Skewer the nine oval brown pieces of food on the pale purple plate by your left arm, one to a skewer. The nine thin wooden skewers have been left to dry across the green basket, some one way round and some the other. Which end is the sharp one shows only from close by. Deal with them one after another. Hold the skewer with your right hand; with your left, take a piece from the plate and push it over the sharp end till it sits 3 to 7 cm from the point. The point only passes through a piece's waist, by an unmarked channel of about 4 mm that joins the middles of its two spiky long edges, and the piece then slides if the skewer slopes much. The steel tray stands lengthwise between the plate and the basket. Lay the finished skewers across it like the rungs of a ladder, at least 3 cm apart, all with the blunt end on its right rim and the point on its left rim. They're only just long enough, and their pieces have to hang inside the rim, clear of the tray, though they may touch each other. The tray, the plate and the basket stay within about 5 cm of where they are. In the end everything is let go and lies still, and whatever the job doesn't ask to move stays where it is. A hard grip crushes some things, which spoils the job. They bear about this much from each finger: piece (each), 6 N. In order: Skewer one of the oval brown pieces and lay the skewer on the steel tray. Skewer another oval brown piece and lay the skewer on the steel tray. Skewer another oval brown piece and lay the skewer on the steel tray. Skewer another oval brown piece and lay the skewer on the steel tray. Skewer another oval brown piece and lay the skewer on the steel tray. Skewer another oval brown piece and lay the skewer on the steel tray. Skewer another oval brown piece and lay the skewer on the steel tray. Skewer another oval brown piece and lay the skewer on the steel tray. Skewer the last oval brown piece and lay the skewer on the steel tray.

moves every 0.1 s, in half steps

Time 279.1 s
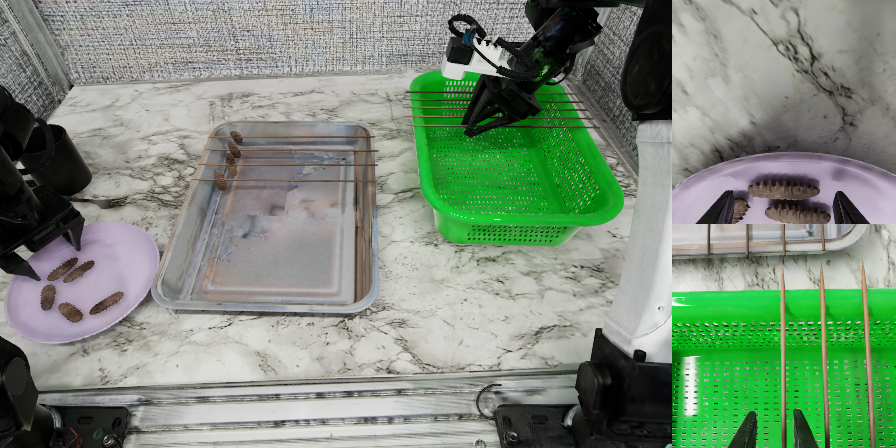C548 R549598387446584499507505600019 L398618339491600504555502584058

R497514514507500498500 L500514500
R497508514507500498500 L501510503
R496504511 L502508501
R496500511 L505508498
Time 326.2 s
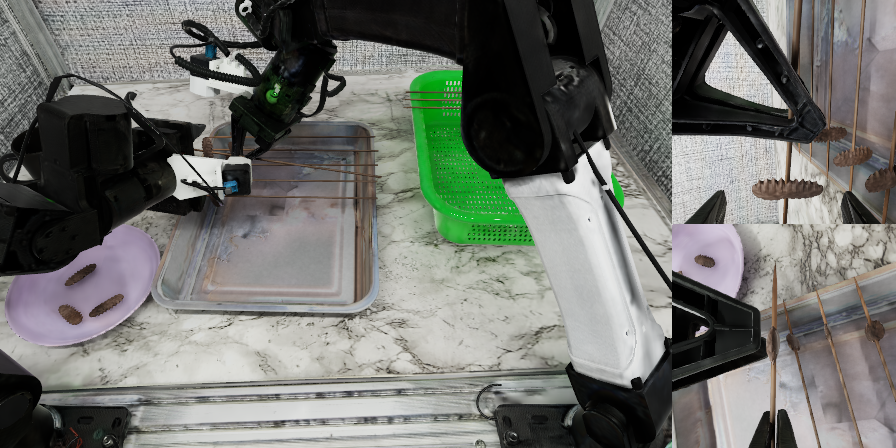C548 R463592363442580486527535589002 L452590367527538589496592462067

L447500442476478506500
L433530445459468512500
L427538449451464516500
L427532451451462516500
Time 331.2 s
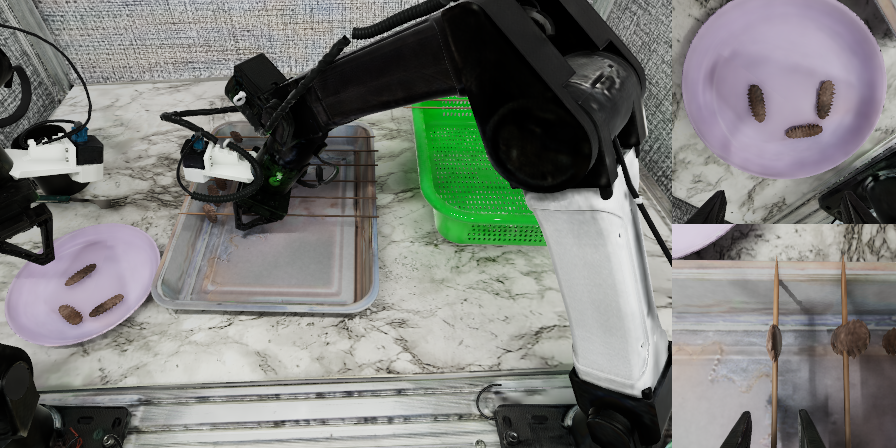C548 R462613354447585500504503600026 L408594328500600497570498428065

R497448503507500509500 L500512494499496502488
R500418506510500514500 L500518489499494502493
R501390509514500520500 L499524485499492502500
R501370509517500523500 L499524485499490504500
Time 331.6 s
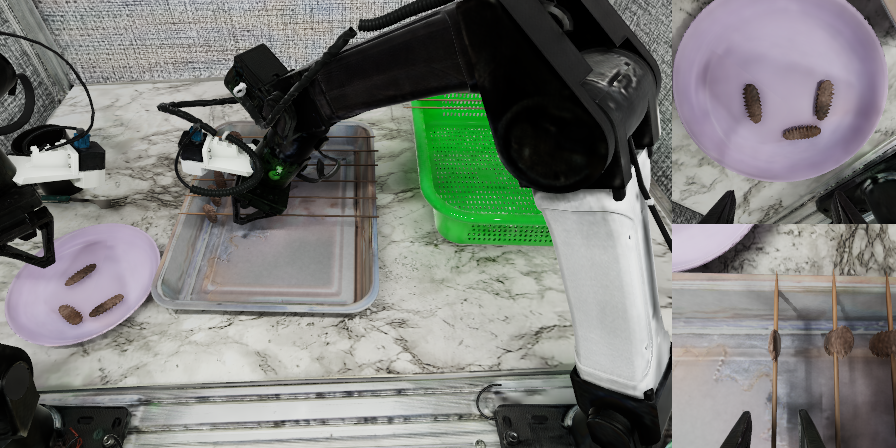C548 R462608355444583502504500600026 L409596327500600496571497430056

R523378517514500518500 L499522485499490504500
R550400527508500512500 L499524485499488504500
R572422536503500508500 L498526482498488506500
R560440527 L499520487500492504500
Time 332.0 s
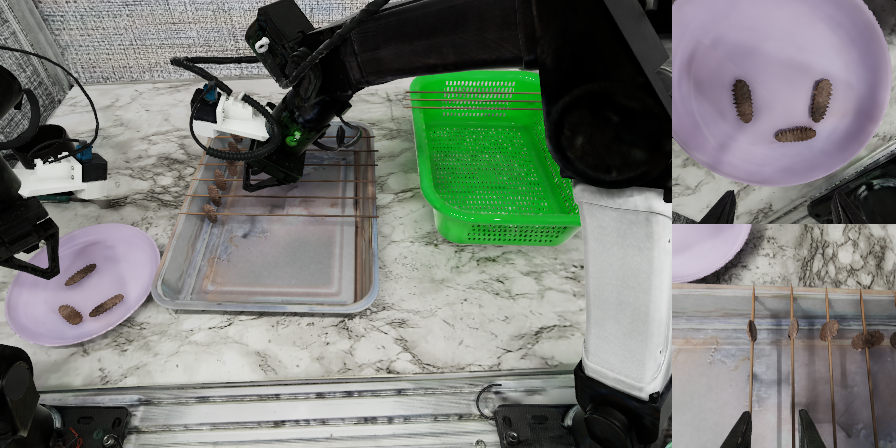C548 R469597360441580508506495600026 L409599325500600494574496433056

R561440521500498504500 L497522486500492506500
R560436516500496504500 L497526486500490506500
R571430522500496504500 L497532480497488507500
R558430522502496505500 L497524484500490506500
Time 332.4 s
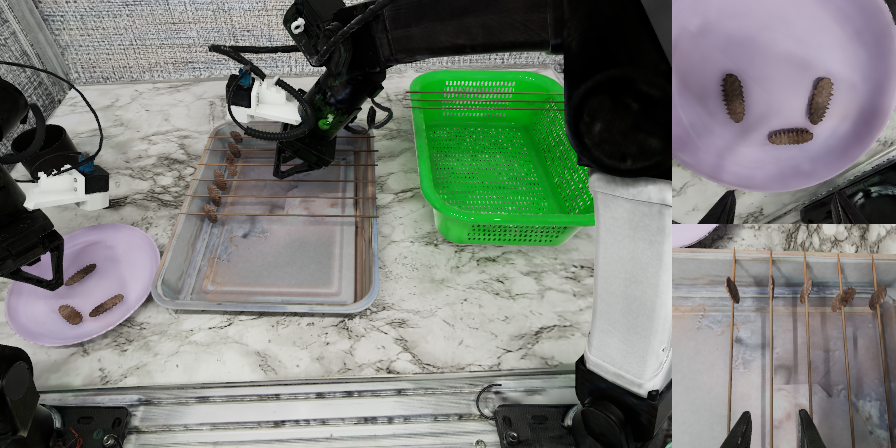C548 R479596365443582507507496600026 L409602323500600492577495437056

R559426525504496506500 L497524486500492506500
R559428520504494506500 L496524488502492507500
R570428524502494505500 L497530484499492508500
R559432520502496505500 L496524488500492506500
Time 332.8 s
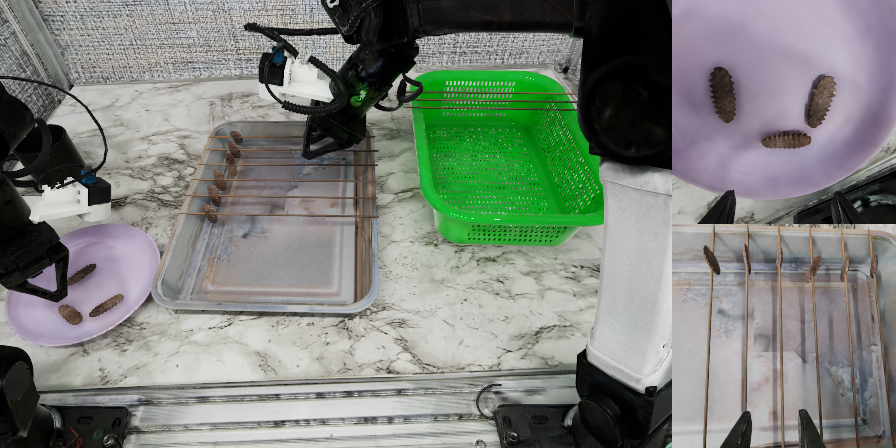C548 R489592371444583507507496600026 L409606321499600491580496440056

R559434518502496505500 L497524492500494506500
R561440514500494504500 L496524494502494507500
R570440518499494502500 L497528490500494506500
R558448516 L497524490500496506500
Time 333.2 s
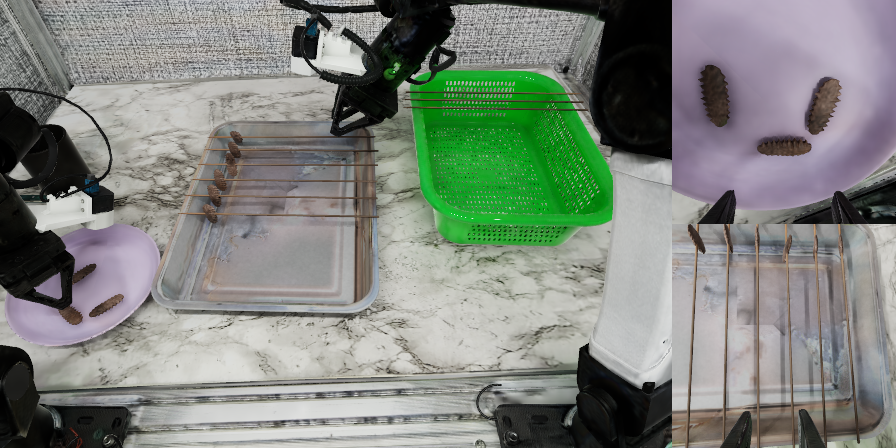C548 R499586377445583509507494600026 L409609320498600491581496442056

R561460514 L496520494
R562476513494494500500 L497520497
R572478519494496500500 L498522495
R560480516493498502500 L496520494
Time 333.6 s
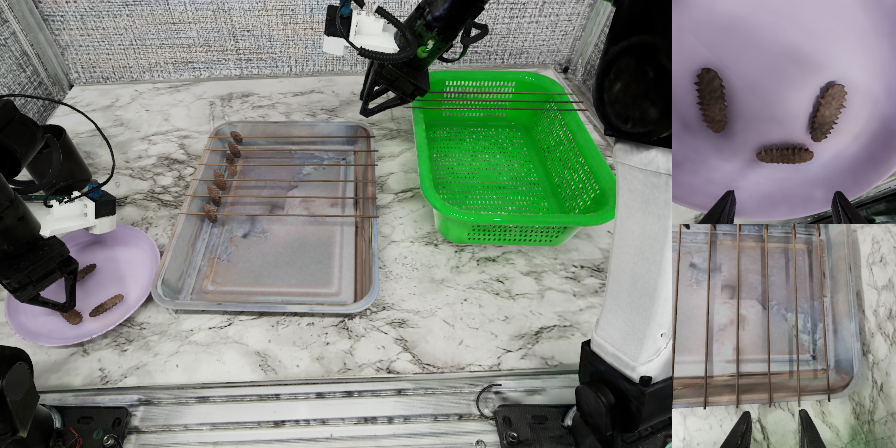C548 R510583382446584510508493599026 L409611320498600492582497443056

R562484513493496502495 L496520494
R559484514495494502495 L498518495
R567486521495494502495 L497520492496498505500
R557488513495496502500 L497518492
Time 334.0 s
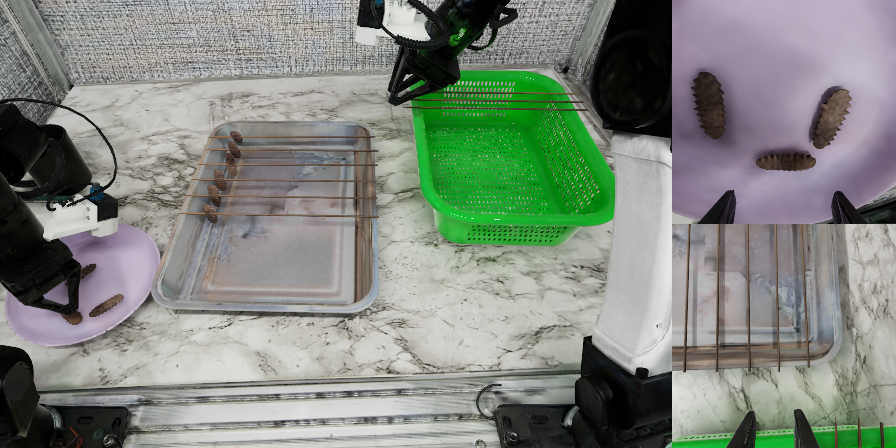C548 R519583387448585510507493599020 L409612321498600493582497443056

R559494514494498504500 L497518492
R558498511494496504500 L497516492
R565502520496496505500 L497518490
R556498515496498505500 L497516490
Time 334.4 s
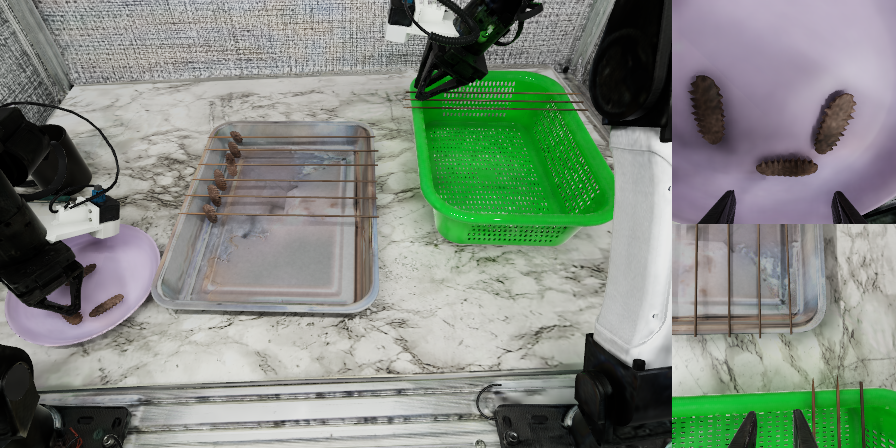C548 R529584392449585510507492599019 L409613321498600492582497443056

R555506512496498505500 L497516490
R548508510498496506500 L497516490
R546510513500496506500 L497516490
R546510513498498506500 L497516490
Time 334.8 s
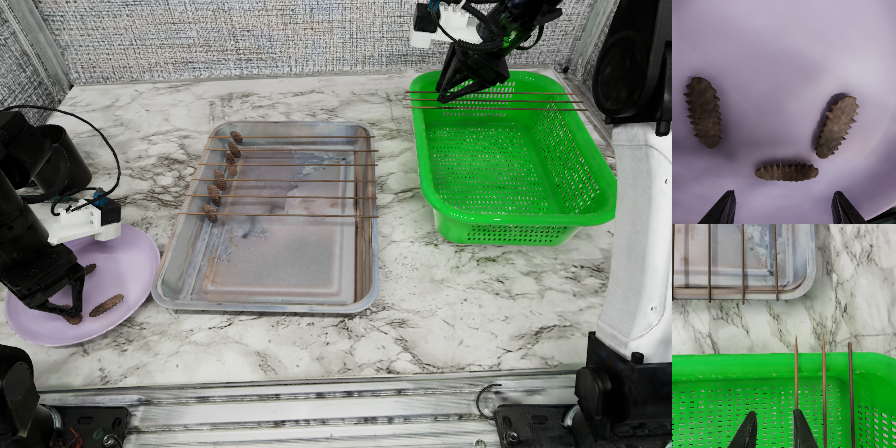C548 R539588397450586511507492599019 L409614321498600492582497443056

R529500507497498507500 L497514490
R520496503499498508500 L497514490
R515494499497498507500 L497512490
R515494499497498507500 L497512490
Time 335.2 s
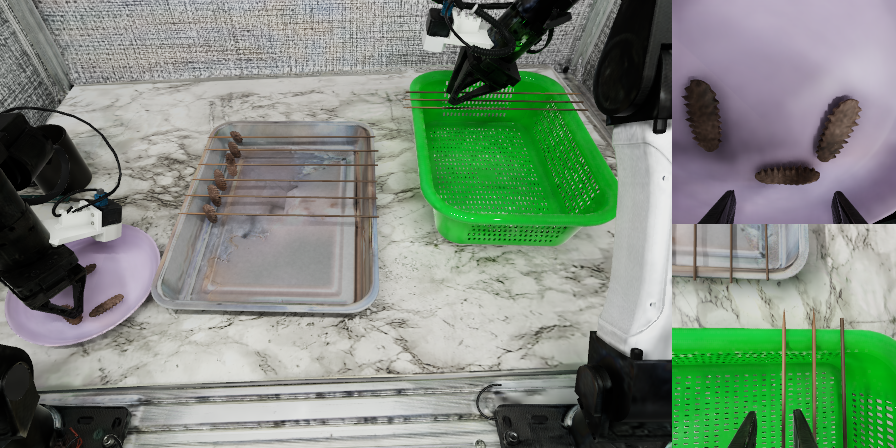C548 R544591399450586511507491599019 L409615321498600492582497443056

R517496500497500507500 L498512489
R516496497496500509500 L498514489
R514494497496500509500 L497512490
R511494498496500509500 L497506497
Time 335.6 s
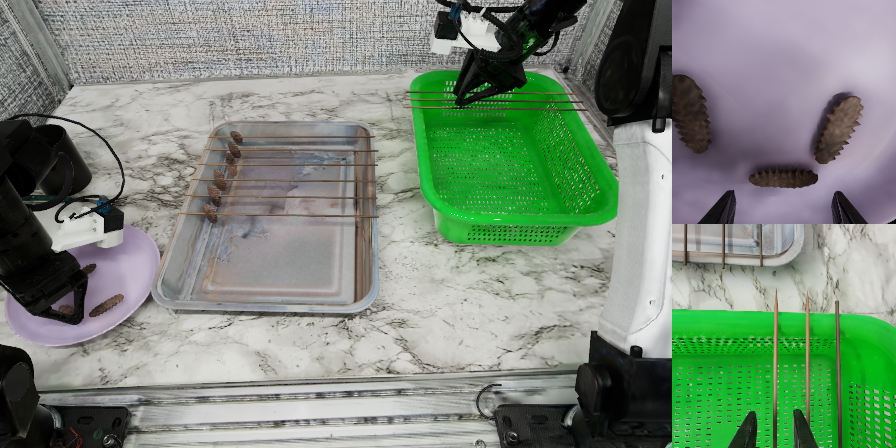C548 R547593401450586512506490599019 L409617320497600491582497443056

R511494498495500507500 L498504499
R506492496495500507500 L498504499
R503488493495500507500 L499504497
R502486490495502509500 L499504497
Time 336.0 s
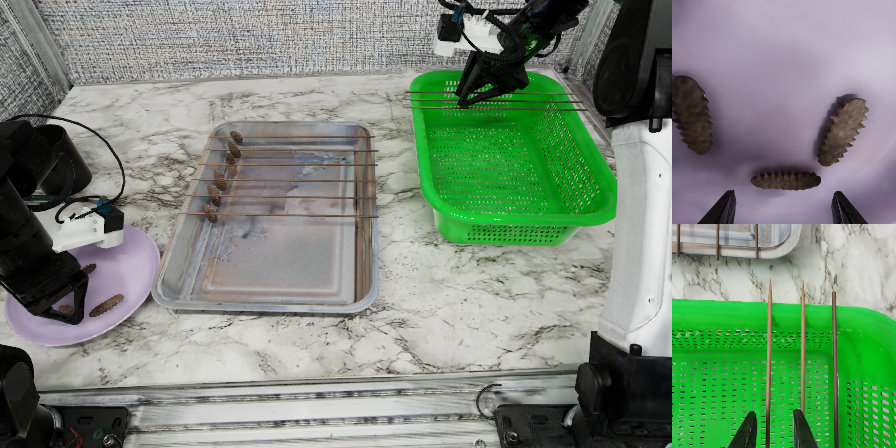C548 R548594402450586512506490599019 L408617320496600491582498443056

R500486489495502509500
R500486489495502509500
R499486491495502507500
R499488491495502507500
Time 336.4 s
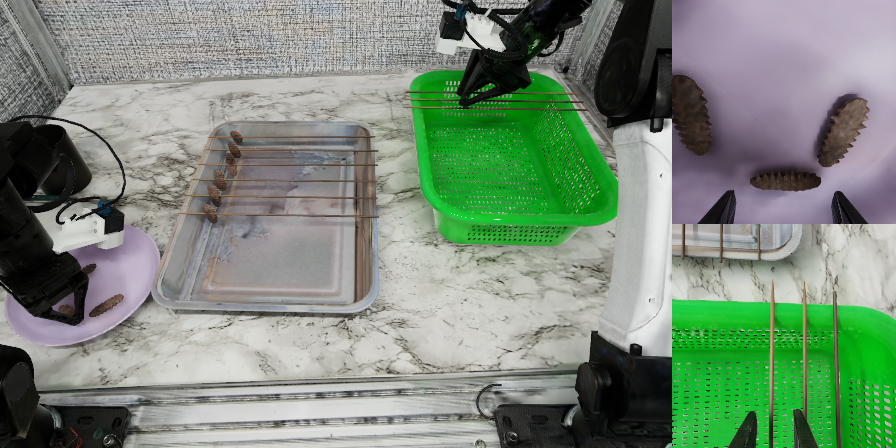C548 R549593401449585511507491599019 L408617320496600491582498443056

R498490495
R498496495
hold
hold
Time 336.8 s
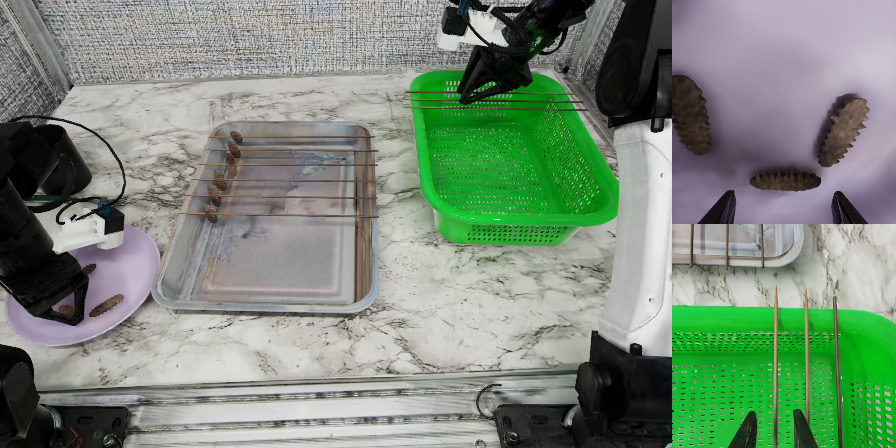C548 R548591400447584510507493599019 L408617320496599491582498443056

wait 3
R501514503 L499506497
R500524504 L498514495
R500534504 L497518497
R500540504 L496518499
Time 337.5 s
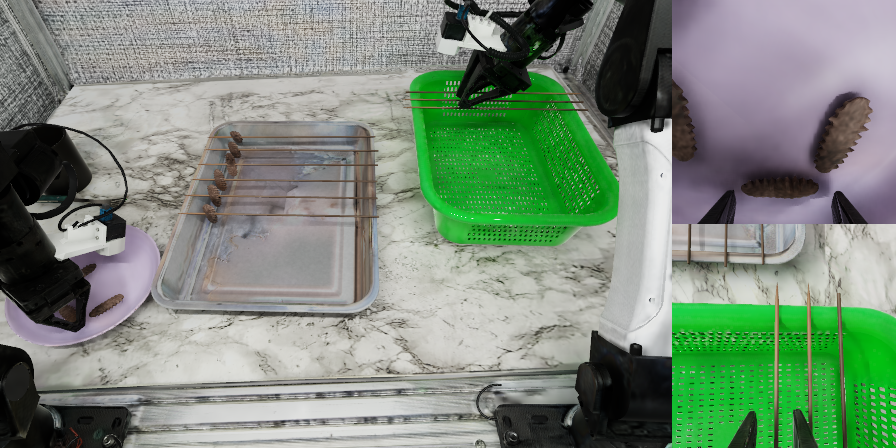C548 R548594400447584509507493600019 L409619318496599490582497443056

R502540507 L496514505
R501536509 L498514506
R502526507 L498508506
R500518504 L498506506
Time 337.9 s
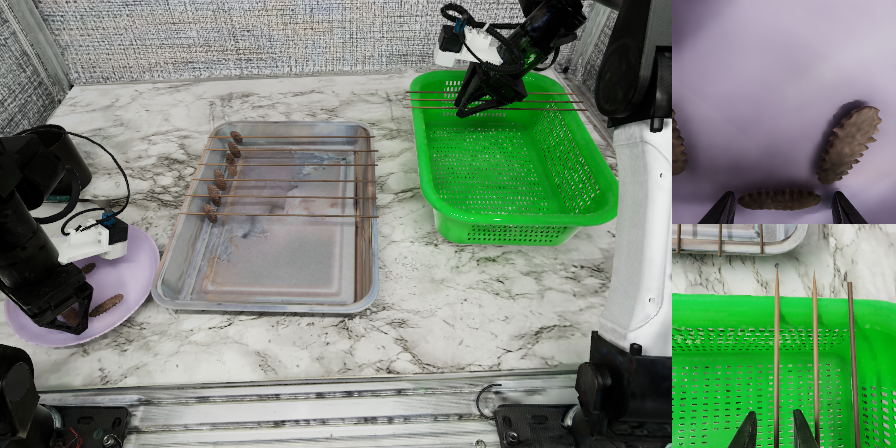C548 R548598401447584510507493600019 L409621318496599490582497443056

R500512504 L498504506503500499492
R501510503 L498504506503500499492
R500510500 L498504506504500500495
R500510500 L495504507
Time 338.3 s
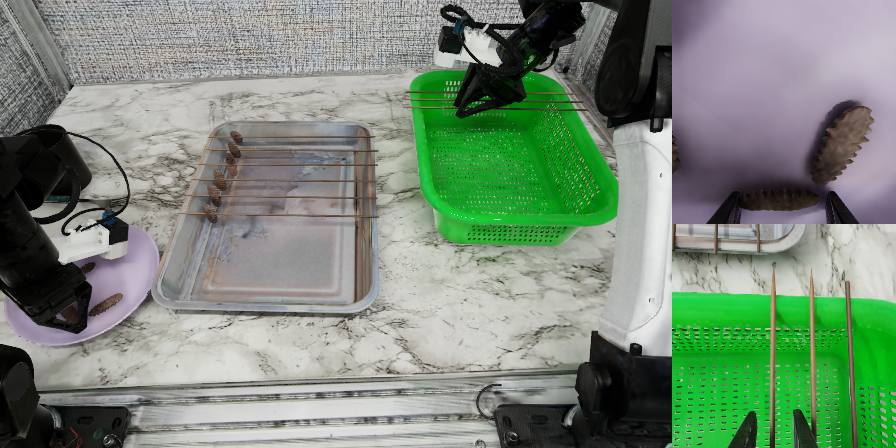C548 R549599401447584510507493599019 L409621318497599490582497443049

R500508500 L496504505
L497504503
R500502500500500500495 L497504503502500501493
R501500498500500500495 L497504503502500501493
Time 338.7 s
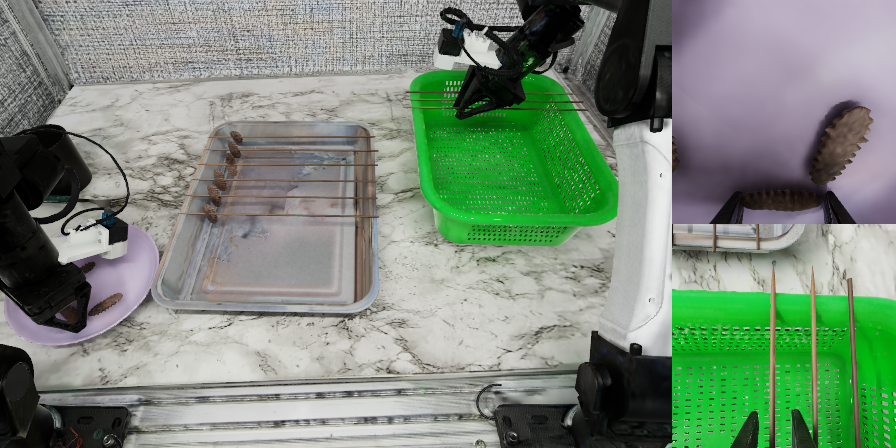C548 R549599401447584510507492599017 L409621318497599490582497444046

R501500498500500500492 L497504503
R500498500500500500493 L497504501
R500496500502500501495 L497504501
R500496500502500501495 L497504501
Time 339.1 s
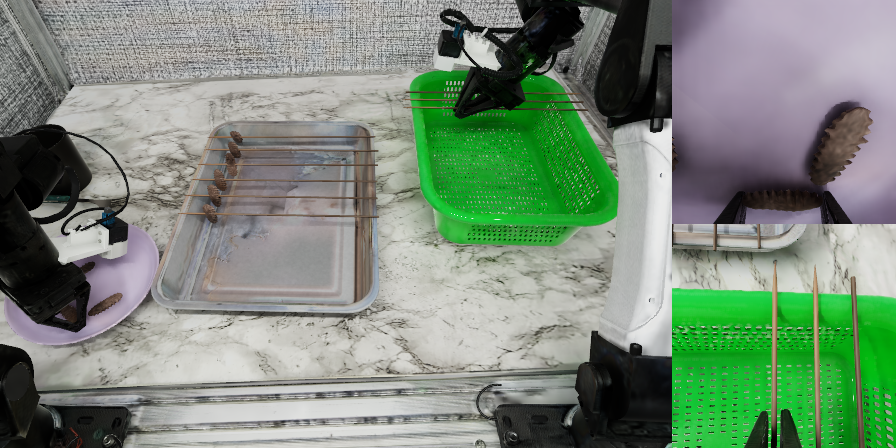C548 R549600401447584510507493599003 L409621318497599490582497444043

R500496500500500500495 L497504501
R500494500 L497504501
R500494500 L497504501
R500494500 L497504501
R500490500501500498506 L497498501
R500484500 L497494501
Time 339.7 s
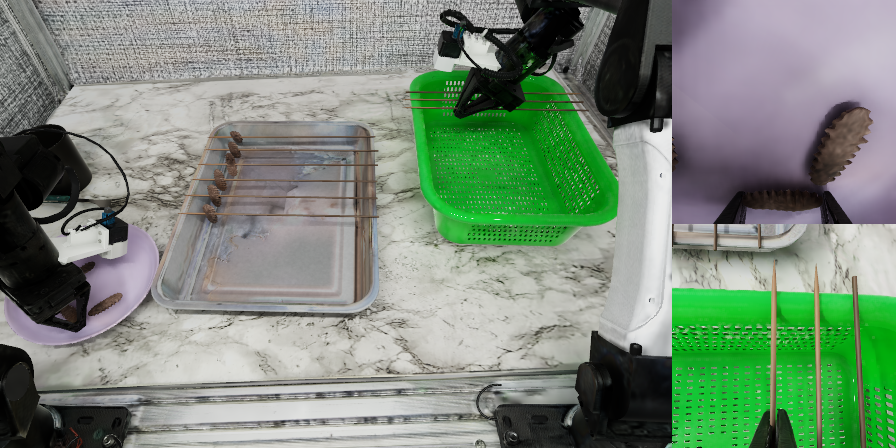C548 R549600401447584510507493600001 L409621318497599490582497444043

R501474498 L497482503
R501466498 L496472505
R500466496 L496466505
R500468496 L496460505
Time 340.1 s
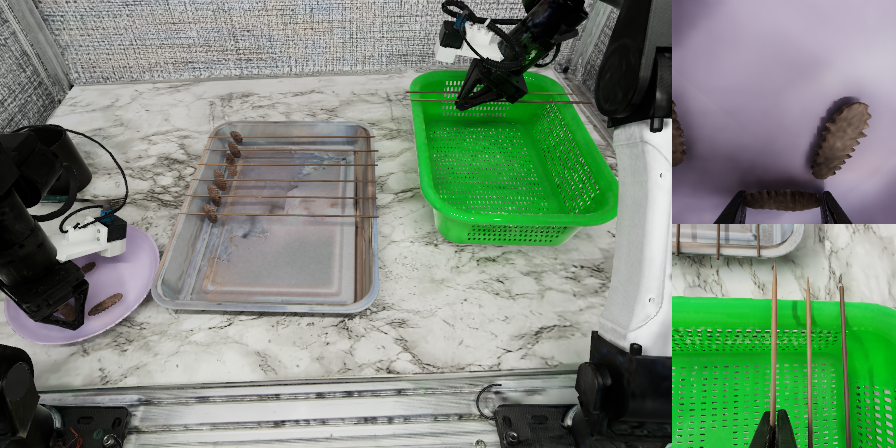C548 R548597401447584510507492599001 L409620319496599490582497444043

R500478494 L499466504
R500484496 L497474501
R500490496 L498480499
R501490498 L498482499
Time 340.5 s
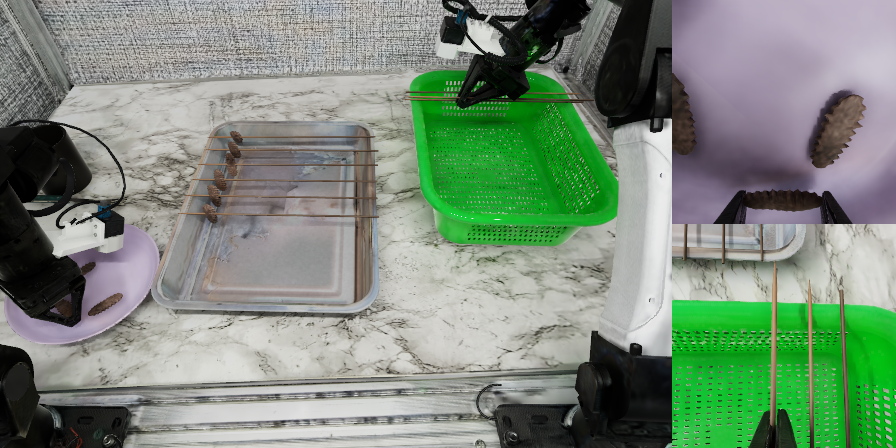C548 R548595401447584510507493600001 L408618319496599490583498444043

R500490500 L499482502
R500490500 L499482502
R500492500 L499484504
R500494500 L499490502
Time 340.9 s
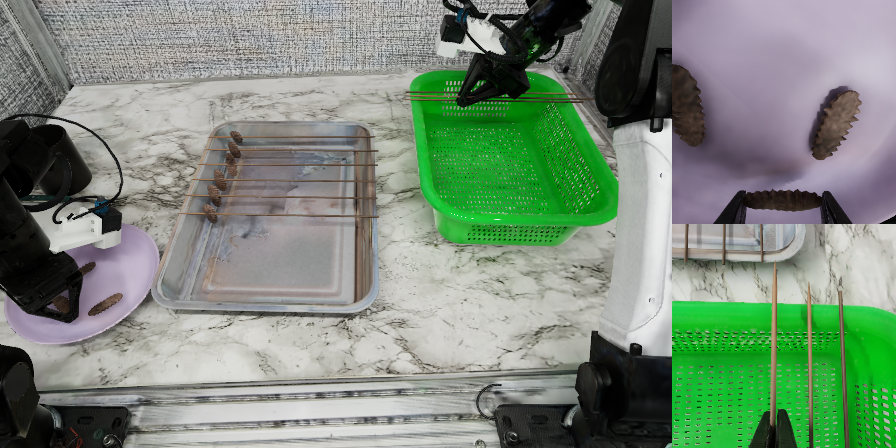C548 R548594401447584510507493600001 L408616319496600491583498444043

R500494500 L499496497
R502494501
R502496501
hold
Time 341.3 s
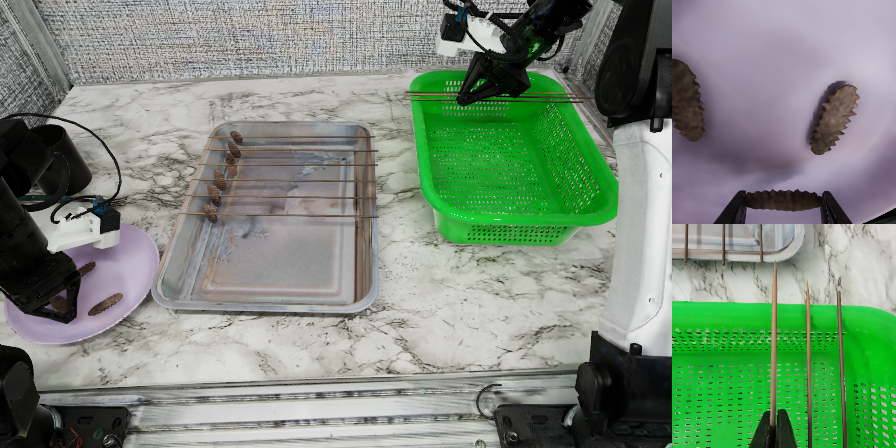C548 R549594401447584510507493599001 L408616319496599491583498444043

hold
hold
hold
R498482493 L502476507502504501500
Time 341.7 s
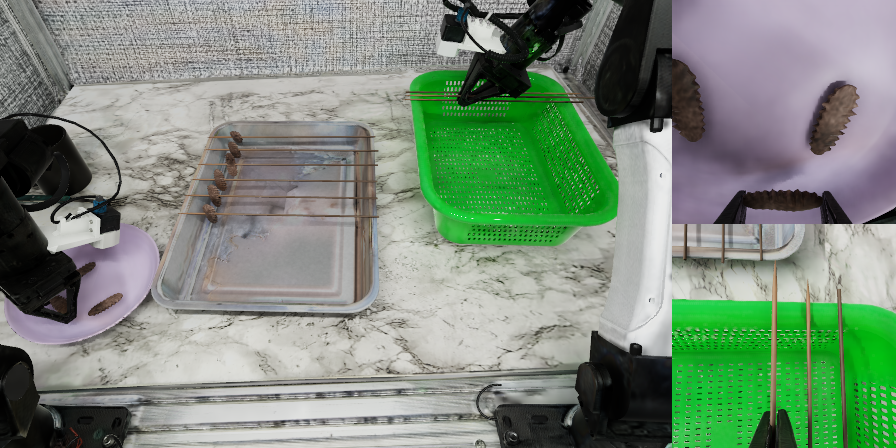C548 R549594401447585510507493599001 L408616319496599491582498443043

R499466487 L503452510503506503500
R491446478 L507436526511516511500
R487426472 L511436532515526516500
R462432464497502501500 L515452534516532521500
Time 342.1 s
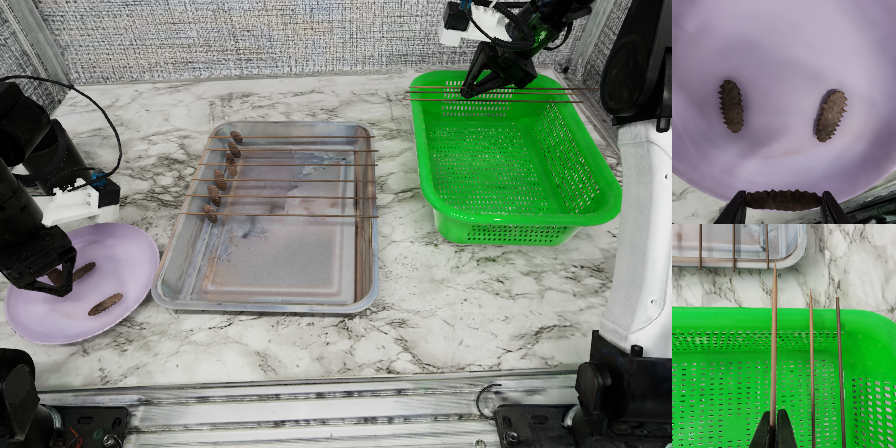C548 R548588398448585511508493599001 L410606324491600500577507436043

R436448459492504503500 L512464537517534522500
R440474467490502503500 L505480527513524518500
R431494467487504501500 L504482536517524517500
R430506469484506503500 L506480547523528517500
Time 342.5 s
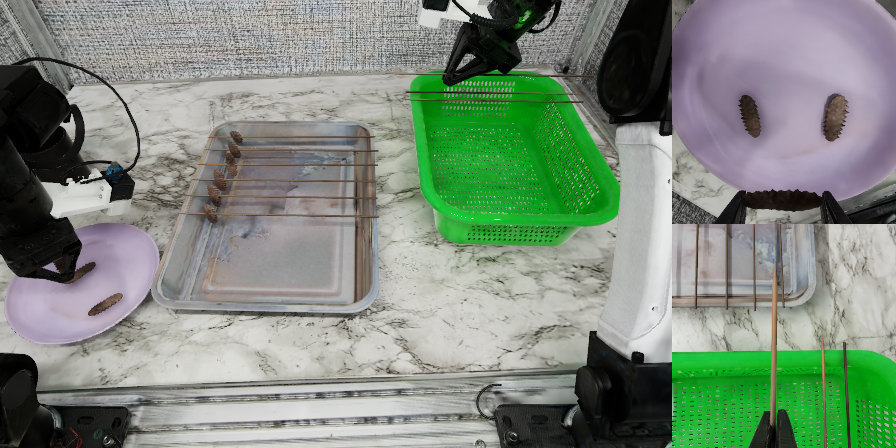C548 R539581394447584508508495600001 L411603328483598507566517427043

R445510475487508501500 L508480546523526513500
R436504476489508502500 L510476553527528512500
R429498478491508501500 L512474558529530513500
R442498484493508502500 L512478552525526512500
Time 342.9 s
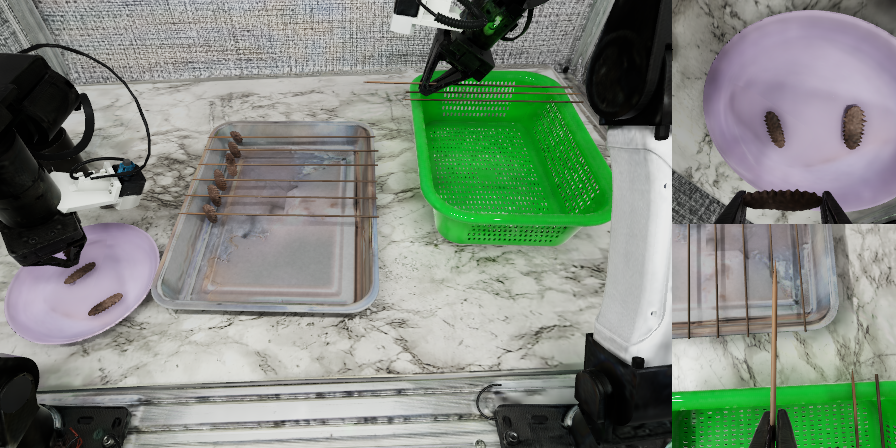C548 R528582389447585504511502599001 L412600333480596519553527420043

R434500482493508502500 L515478557530528511500
R431502480490508503500 L515478561533530510500
R446504484493508502500 L514482552529526509500
R434502482493508502500 L516486553529528509500
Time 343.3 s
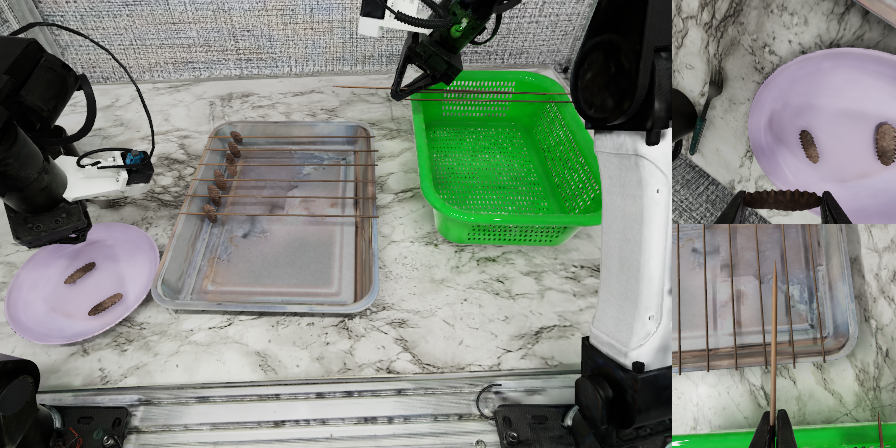C548 R518582385447585501513507599001 L414596339479592534541540418043

R429504478490508503500 L518490554531530509500
R442502484493508502500 L518494548527526508500
R433506479492508503500 L521490553532528506500
R429508478490510503500 L524486560535530505500
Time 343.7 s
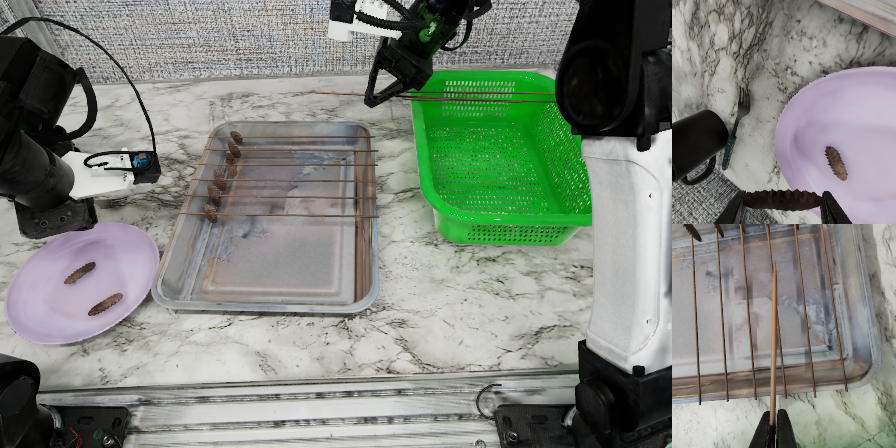C548 R509582382447585498515513598001 L415596345481586547529551419043

R442508483492508503500 L523490553531526503500
R432508481492508503500 L527486559534528500500
R431512480492508503500 L532486563537532499500
R444512485492508503500 L531488554533528498500
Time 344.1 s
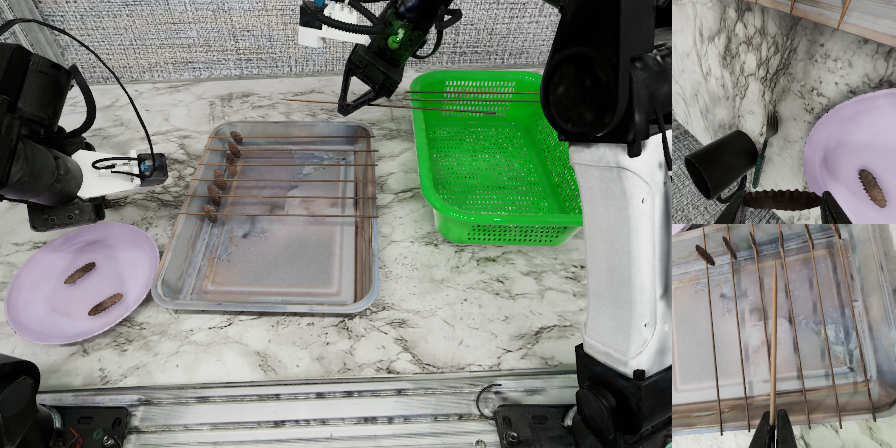C548 R499582377446584495518518597001 L418595351486579559516561422043

R433518479490508503500 L533484560536528496500
R429522479490508505500 L537482565541532494500
R440524484490508503500 L532484557537526493500
R432530481490508505500 L535482560540528491500
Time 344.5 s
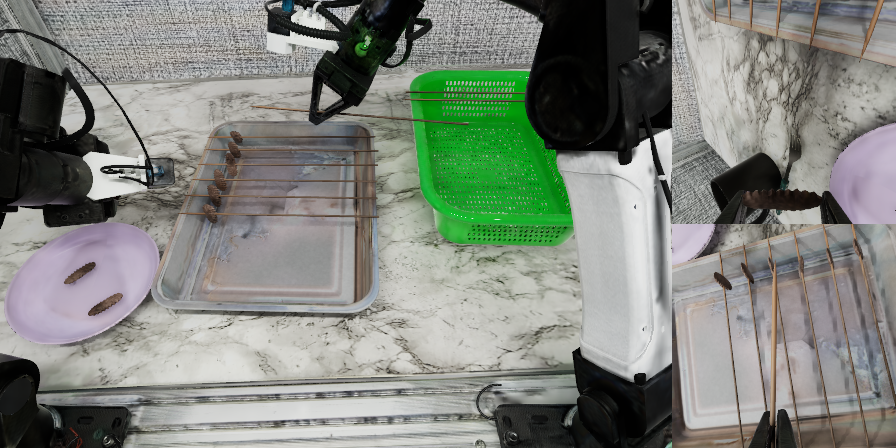C548 R489582373445583493520522595001 L420596356494572569508570429043

R427536479488508504500 L541474567544532491500
R439536486489508502500 L538478559538528491500
R430540482488506504500 L541478561540530491500
R427548483486508503500 L543474561542532490500
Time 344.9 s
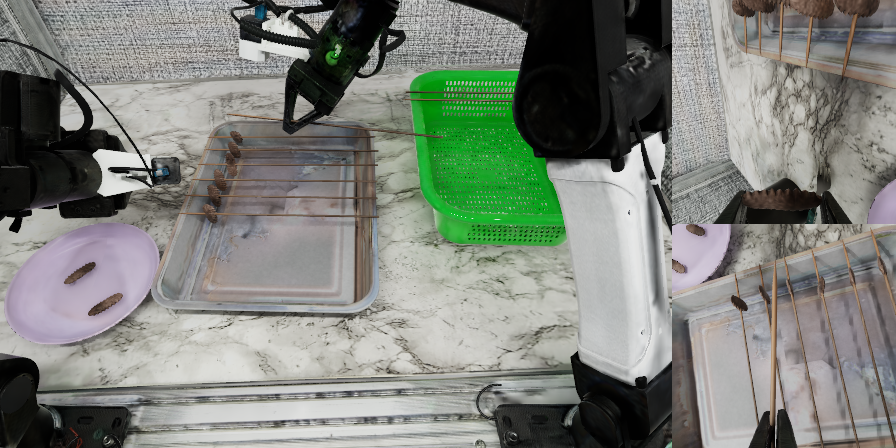C548 R480583369444582491523526594001 L424595363505562578501579438043

R436550489486508503500 L540476553538530491500
R437550485486506503500 L539474549538528491500
R445546488488506504500 L541468543538526491500
R448542491490504505500 L538472540536524490500
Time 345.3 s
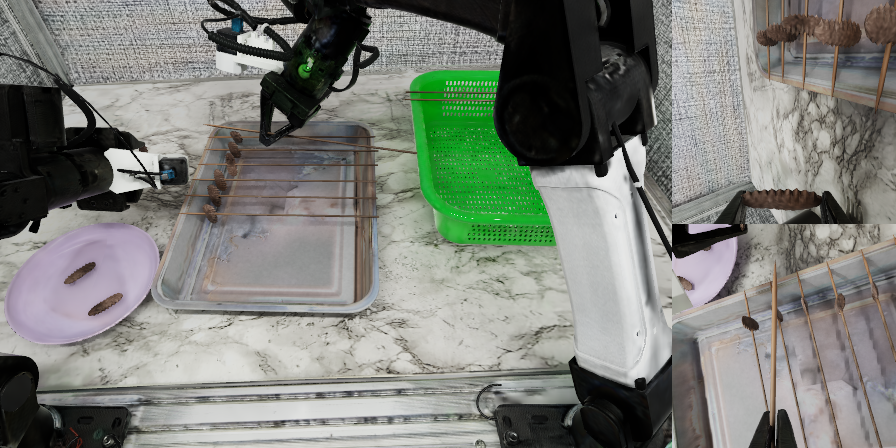C548 R473586366443581490526530592001 L427596369515552584497585448043

R452542490490502503500 L533474532531522490500
R463542495490502503500 L525474524526516493500
R467538496492500503500 L528474517522514493500
R468532499494500504500 L530480511517512494500
